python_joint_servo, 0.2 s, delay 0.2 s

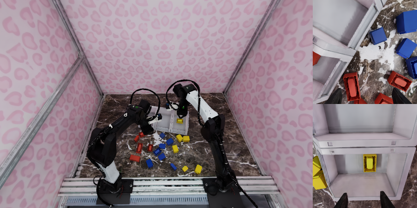R joints 26 136 141 -92 0 -55, 414 -110 126, 0 1 -100, 98 -18 0, 43. L joints -26 100 79 -58 15 42, 312 111 109, 6 -31 -95, -93 -36 5, 66. Camera -116 58 889, 64 1 -77, -1 -100 -1
right.servo_j([0.447, 2.378, 2.453, -1.614, 0.006, -0.952])
right.gripper.move(0.043)
left.servo_j([-0.445, 1.740, 1.380, -1.005, 0.257, 0.735])
left.gripper.move(0.066)

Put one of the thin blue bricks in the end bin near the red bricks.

right.servo_j([0.454, 2.356, 2.454, -1.638, 0.012, -0.937])
right.gripper.move(0.045)
left.servo_j([-0.862, 1.458, 1.044, -0.705, -0.174, -0.367])
left.gripper.move(0.067)
